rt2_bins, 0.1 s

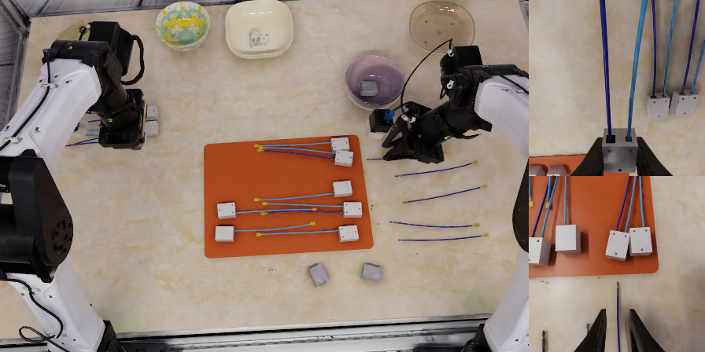R 380 -190 42, -3 56 -83, 100 3 -1, 23. L 389 282 79, 3 0 -100, 100 3 3, 24. Camera 6 12 853, 37 4 -93, 1 -100 -4

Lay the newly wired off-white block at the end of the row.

0 128 128 128 128 128 128 191 129 128 121 128 128 126 255
